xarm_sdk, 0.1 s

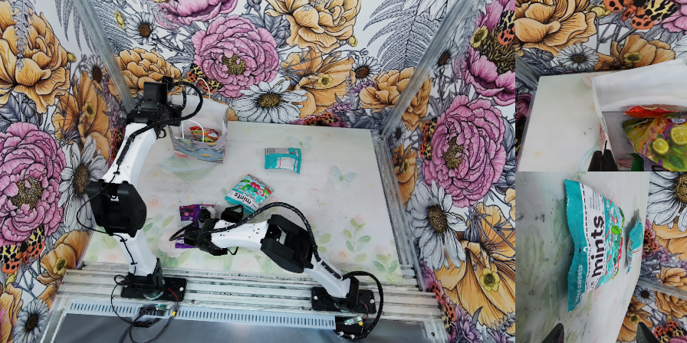R 253 52 74, 83 -32 -45, 44 -13 89, 51. L 523 308 284, 78 9 -62, 0 -99 -14, 3. Camera -174 -12 980, 56 1 -83, 5 -100 3
right.set_servo_cartesian([253.1, 51.5, 73.8, 117.1, 1.7, 70.1])
right.set_gripper_position(470)
left.set_servo_cartesian([522.9, 308.3, 284.1, -167.0, -50.3, -10.3])
left.set_gripper_position(28)

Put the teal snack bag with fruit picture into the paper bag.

right.set_servo_cartesian([253.1, 51.7, 73.6, 117.1, 1.7, 70.1])
right.set_gripper_position(476)
left.set_servo_cartesian([522.8, 308.5, 284.1, -166.9, -50.3, -10.3])
left.set_gripper_position(0)
